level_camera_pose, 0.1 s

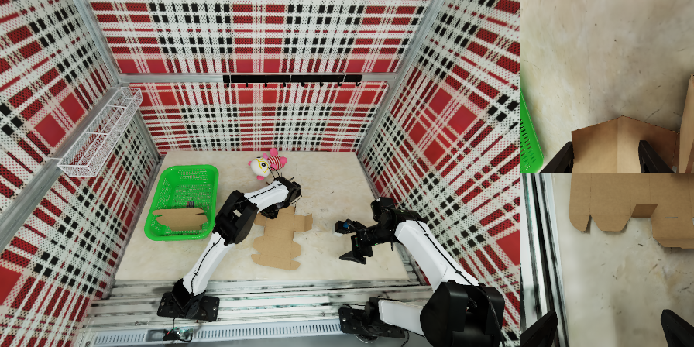R 305 727 306, -57 82 8, 16 1 99, 86. L 7 825 504, -51 82 26, 82 55 -16, 54. Camera 855, 1 75 66, 100 -2 0
R576682327443582508516501599086 L502706376449582526582555484054

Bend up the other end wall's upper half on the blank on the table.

R576682327443582508516501599087 L501702376462589525589542485071
